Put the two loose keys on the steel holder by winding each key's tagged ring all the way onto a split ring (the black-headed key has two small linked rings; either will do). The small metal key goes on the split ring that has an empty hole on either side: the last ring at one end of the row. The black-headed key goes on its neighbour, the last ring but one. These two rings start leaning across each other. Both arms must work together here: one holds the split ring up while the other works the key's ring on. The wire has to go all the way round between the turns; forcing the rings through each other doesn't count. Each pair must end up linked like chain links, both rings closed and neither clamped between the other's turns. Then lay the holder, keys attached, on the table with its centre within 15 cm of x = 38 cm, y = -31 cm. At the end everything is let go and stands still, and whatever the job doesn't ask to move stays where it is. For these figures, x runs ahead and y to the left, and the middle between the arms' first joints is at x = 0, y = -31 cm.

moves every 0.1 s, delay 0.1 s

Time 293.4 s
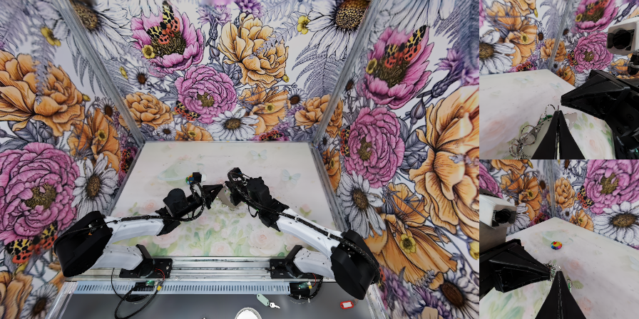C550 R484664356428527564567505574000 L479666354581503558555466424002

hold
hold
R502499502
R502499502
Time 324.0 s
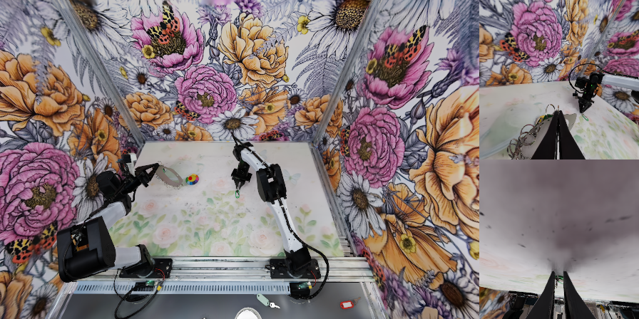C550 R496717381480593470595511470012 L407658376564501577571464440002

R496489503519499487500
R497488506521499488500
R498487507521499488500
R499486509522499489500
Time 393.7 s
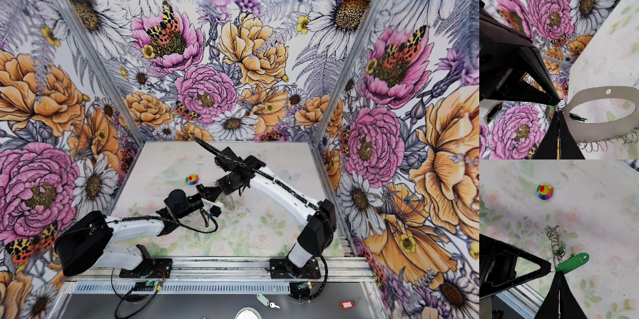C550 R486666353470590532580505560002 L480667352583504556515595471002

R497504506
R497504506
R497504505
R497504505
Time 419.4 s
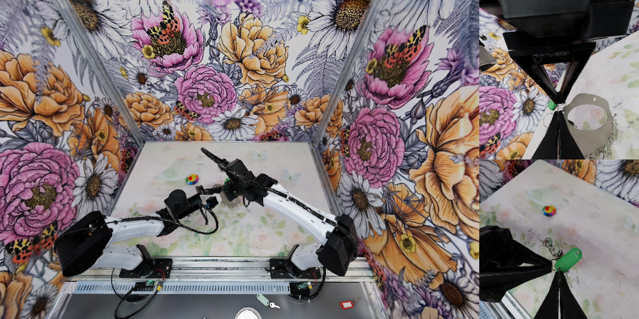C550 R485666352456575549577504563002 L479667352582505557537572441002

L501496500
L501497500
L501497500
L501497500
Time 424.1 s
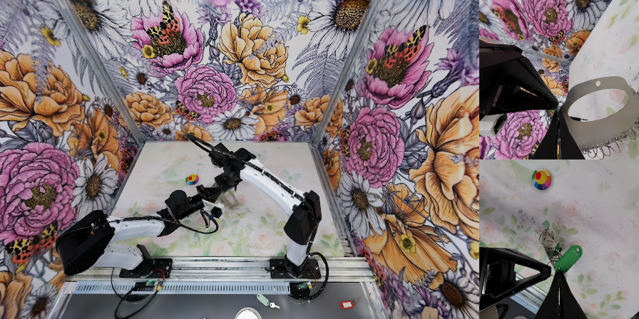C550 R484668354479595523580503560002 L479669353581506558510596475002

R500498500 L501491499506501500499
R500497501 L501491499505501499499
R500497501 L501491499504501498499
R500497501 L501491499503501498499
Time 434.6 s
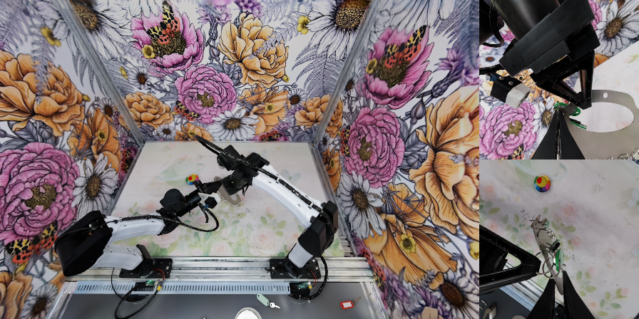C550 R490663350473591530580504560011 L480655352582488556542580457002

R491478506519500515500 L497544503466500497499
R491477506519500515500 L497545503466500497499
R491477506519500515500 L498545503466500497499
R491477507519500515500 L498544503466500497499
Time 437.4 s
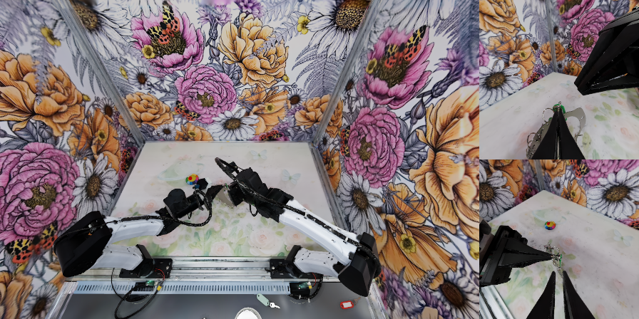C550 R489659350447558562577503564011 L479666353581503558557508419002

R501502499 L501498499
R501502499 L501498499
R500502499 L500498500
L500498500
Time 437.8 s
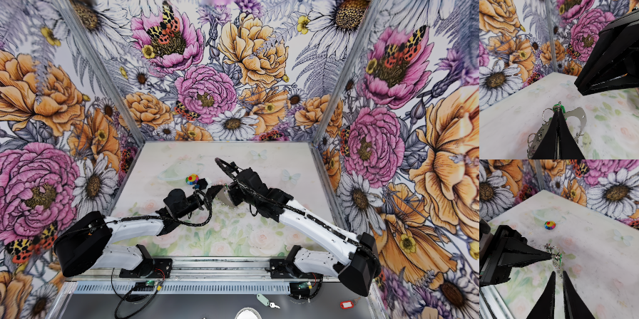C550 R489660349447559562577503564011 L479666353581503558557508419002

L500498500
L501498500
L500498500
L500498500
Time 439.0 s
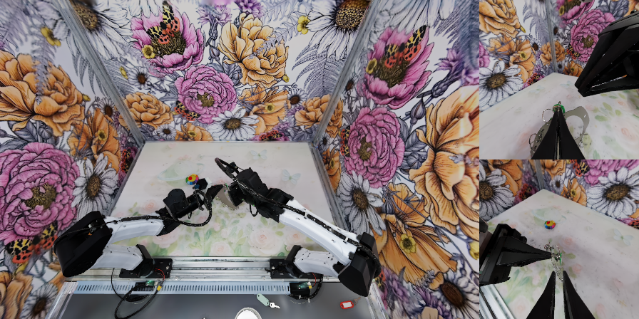C550 R489660349447559561577503563011 L479666353581503558557509419002

hold
hold
hold
hold
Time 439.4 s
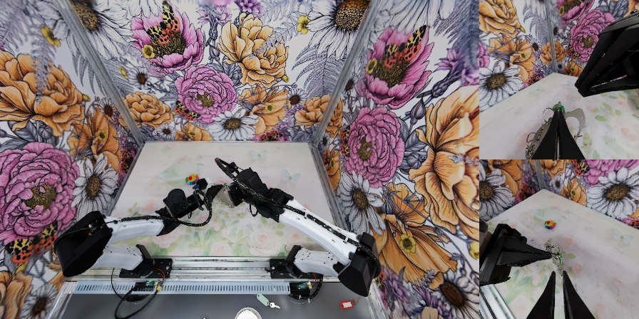C550 R489660349447559561577503563011 L479666353581503558557509419002

hold
hold
hold
hold
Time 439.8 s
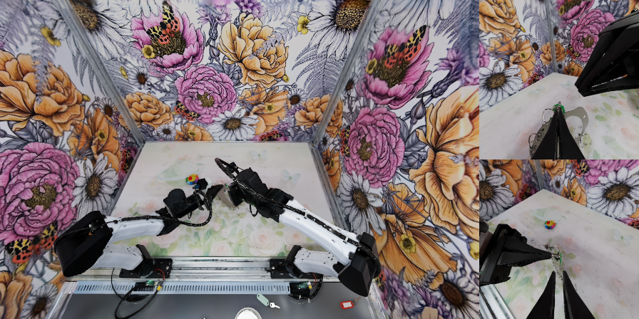C550 R489660349447559561577503564011 L479666353581503558557509419002

hold
hold
hold
hold
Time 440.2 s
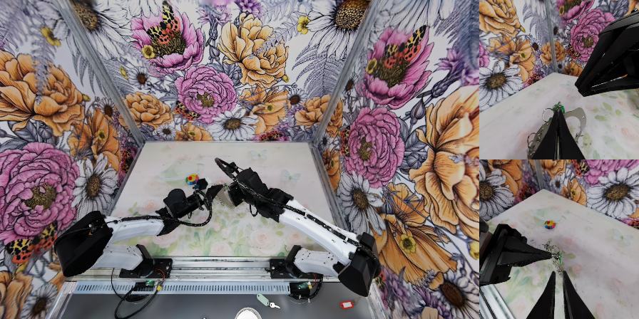C550 R489660349447559561577503564011 L479666353581503558557509419002

hold
hold
hold
hold
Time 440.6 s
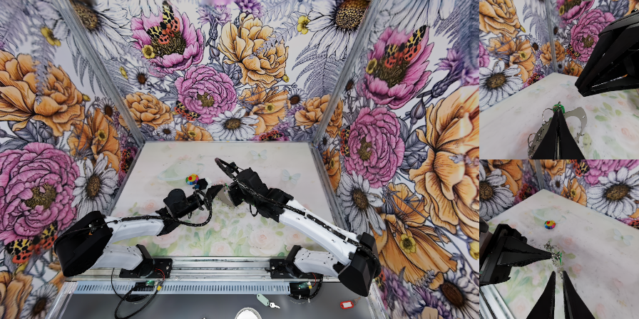C550 R489660349447559561577503564011 L479666353581503558557509419002

hold
hold
hold
hold
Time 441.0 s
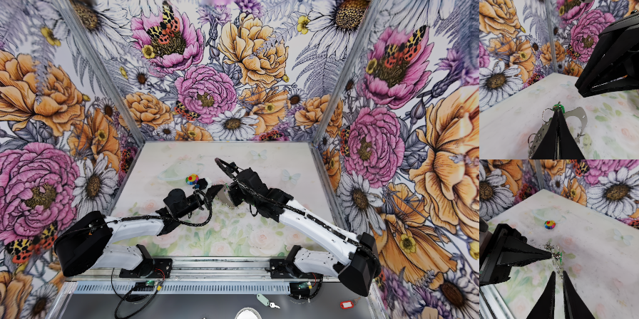C550 R489660349447559561577503564011 L479666353581503558558509419002

hold
hold
hold
hold
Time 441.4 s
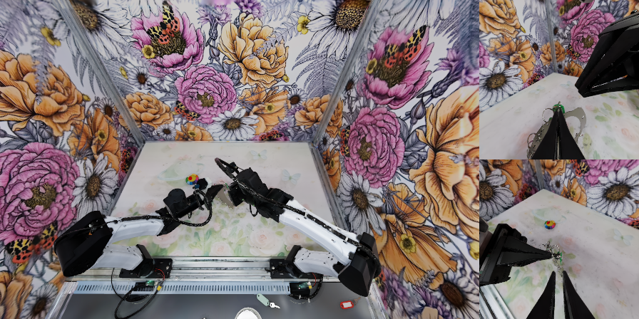C550 R489660349447559561577503564011 L479666353581503558558509419002

hold
hold
hold
hold
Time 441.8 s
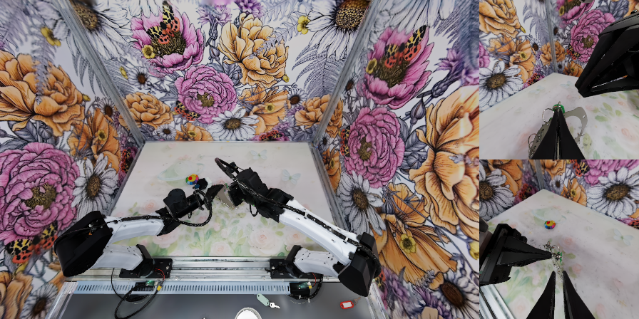C550 R489660349447559561577503564011 L479666353581503558558509419002

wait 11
R511493493
R522486485
R522485484
R528487488500501500500
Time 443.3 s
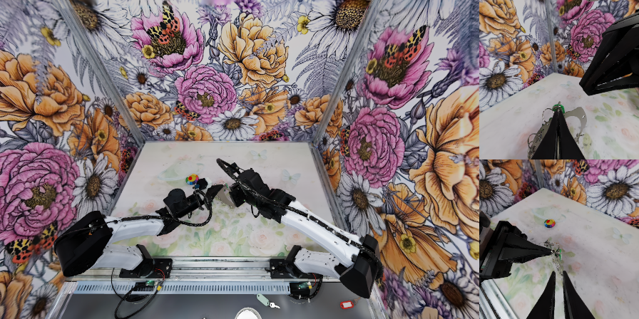C550 R492659347447559561577503564011 L479666353581503558558509419002

R531495495
R537506504498502496500 L500500502499500500499
R539513508498501496500 L501500504497499501499
R529516505497499496500 L502500504497499501499
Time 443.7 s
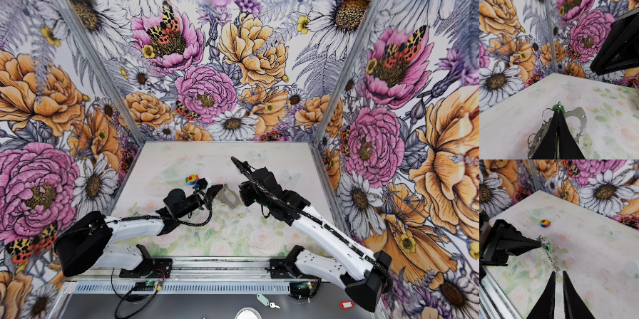C550 R502656348450559564580503560011 L479665354581502558558509419002

R527519506497498496500 L503503509496499502499
R526517507498497497500 L504507514494499503499
R521512505499497498500 L503508513494499503499
R522512507499497498500 L503509517494498503499
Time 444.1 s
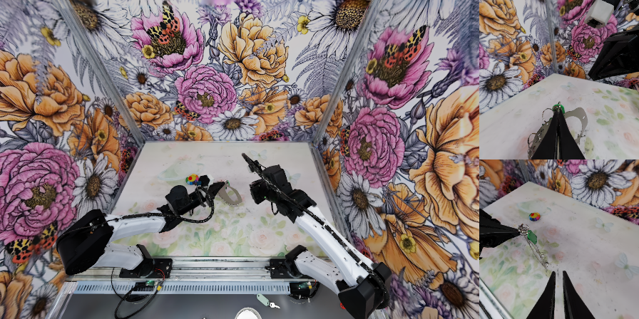C550 R513662352455564563582502557011 L481664356581504558558509419002

R523511508500496498500 L504510519493498503499
R522512508500497499500 L504510518494499503499
R524516510499498498500 L505509522493499503499
R523516512499496498500 L506509525493499503499
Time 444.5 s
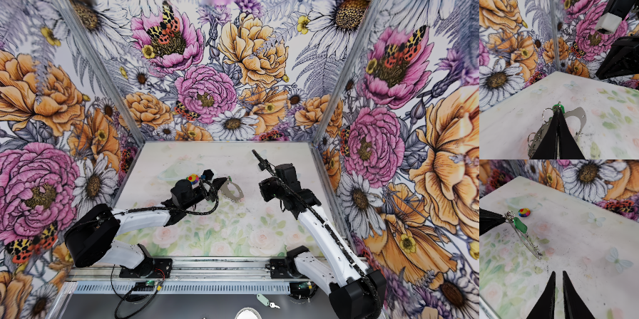C550 R522666356458565563584501555011 L483665362580507560560507420002

R516511509500496499500 L505509520494500503499
R519512511500497499500 L505511520494500503499
R521513512501497499500 L505512521493500503499
R520512512500497499500 L506511520493500502499
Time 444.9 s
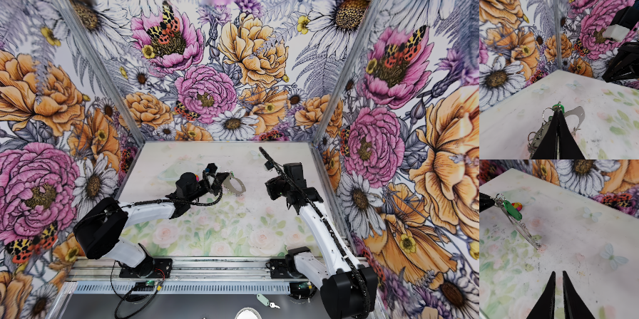C550 R530671360460568562584501554011 L485665370579511561561506421002

R512508506501497499500 L506511521493499503499
R499501501502495500500 L506512522493499503499
R495498498502495501500 L506513524492499503499
R496498498501496501500 L505515523492498503499
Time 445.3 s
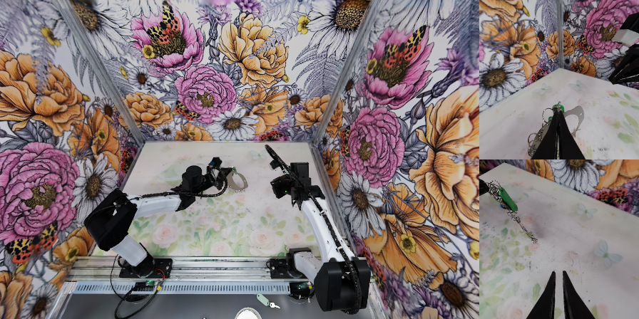C550 R535674362461569561584500554011 L488666377578514561561505421002

R497499498501497501500 L502516516491498504499
R497499498 L502517511491499504499
R497499498 L498519503490498505499
R498500499 L495522498489497507499
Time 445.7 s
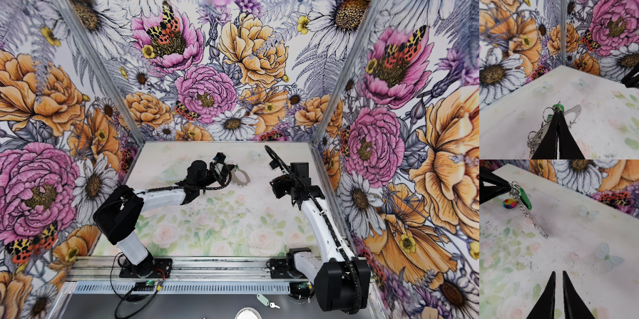C550 R534674362459568561583500556011 L490669382576519562562502422002

L492521492488496509499
L490515487488496509499
L486511481488496510499
L486505474489496509499
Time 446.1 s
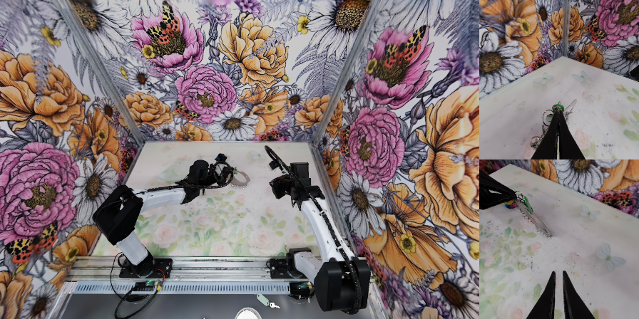C550 R534674362459568560583500556011 L488674381573531561564500423002

L485505470489496509499
L483509467489496509499
L480519465488495510499
L477527464487495511499
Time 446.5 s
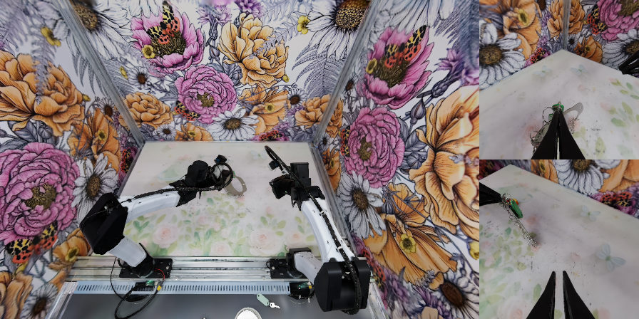C550 R534674362459568561583500556011 L486671374569539561566500425002

L476532464487495512499
L476532465487494512499
L477535466487494512499
L477540466486494513499
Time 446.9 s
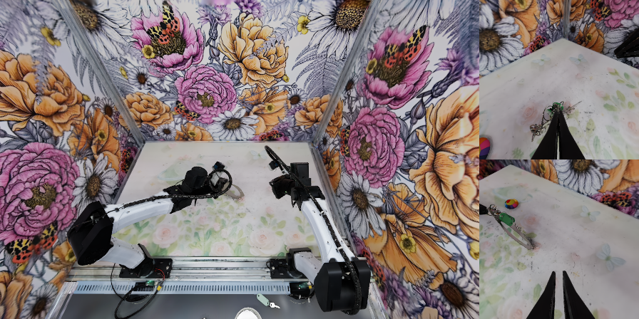C550 R534674362459568561583500556011 L482675365564548560568500427002

L476547467485495514499
L474552467484495515499
L473559467483495516499
L472568466481494518499
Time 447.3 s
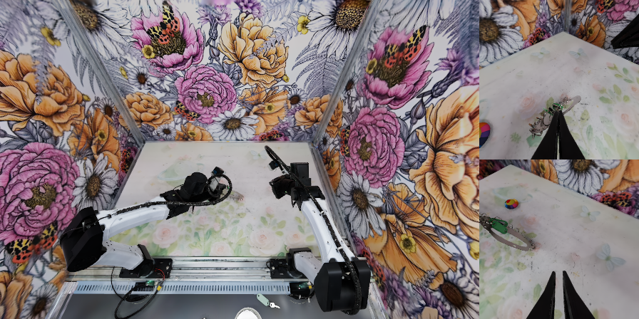C550 R534674362459568561583500556011 L481676359561552560570499429002

L473567470481495518499
L472566475482496519499
L470565478483496520499
L470565479483497520499
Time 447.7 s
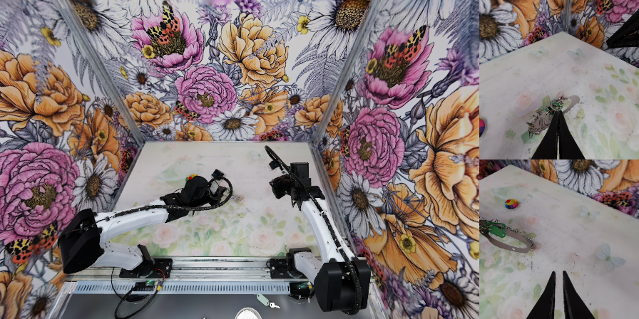C550 R534674362459568561583500556011 L481677356562551560571496430002

L470565479483497520499
L470565478483498520499
L471564478483498520499
L471564478483498521499
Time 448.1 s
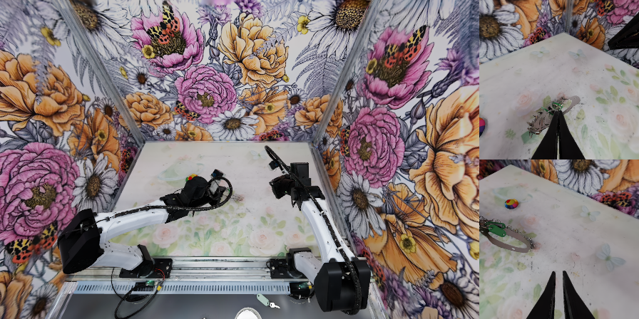C550 R534674362459568561583500556011 L481677357561551561572496431002

L471564478483498521499
L471564478483499521499
L472564477483499521499
L472564477483499521499
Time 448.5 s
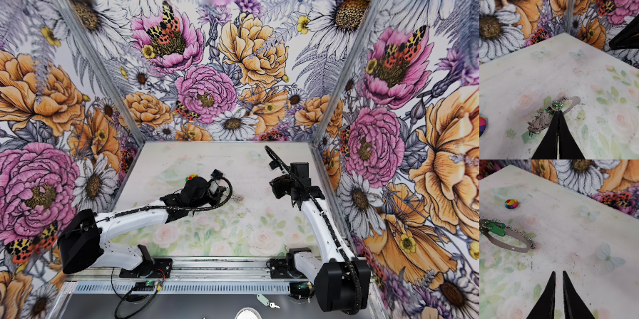C550 R534674362459568561583500556011 L481677357561550561573496431002

L472564477482499521499
L500500500500500500499
hold
L499503499
L499503499
L496503492498499502499
L494503485497499504499
L490506477496498505499
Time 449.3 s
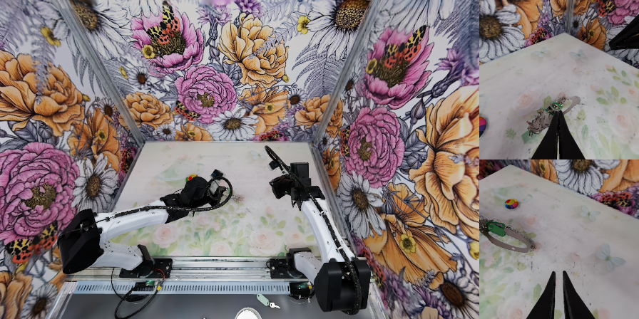C550 R534674362459568561583500556011 L481677356560551561573496431002

L485509472495497506499
L482515472496496506499
L481518472496496505499
L481522474496495505499
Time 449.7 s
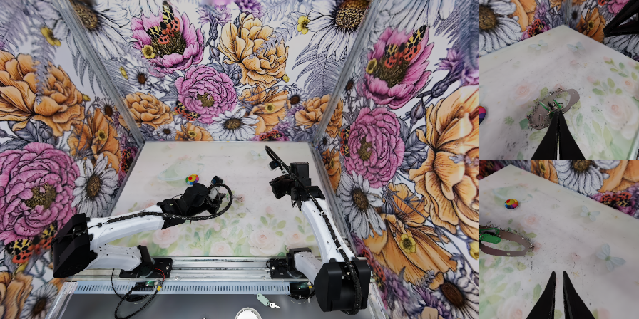C550 R534674362459568561583500556011 L479679348558555560573498431002

L481525475496495506499
L481527478496495506499
L482525481497495505499
L485517488498495503499
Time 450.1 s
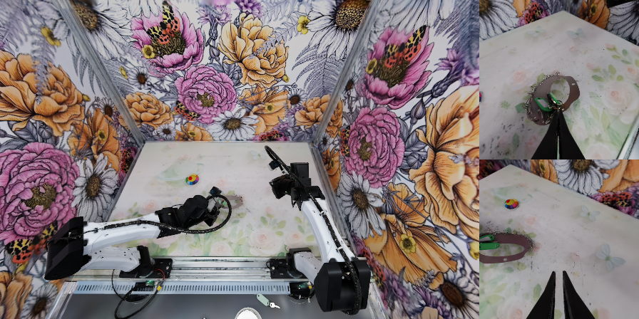C550 R534674362459568561583500556011 L476687340554561558574499432002

L488513491499495502499
L490511493499495502499
L491511492499496502499
L492509494499496501499
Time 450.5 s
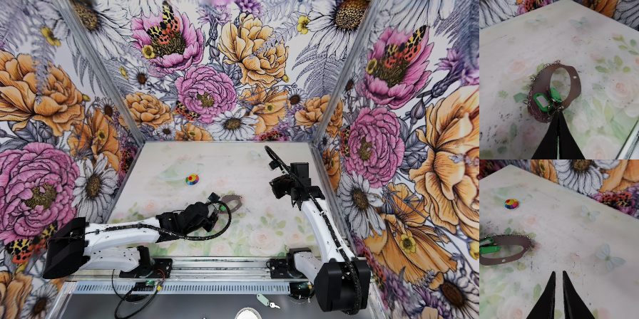C550 R534674362459568561583500556011 L473692336550564558575500434002

L493509496499497501499
L493509497500497502499
L494509497500497502499
L495510497500497502499
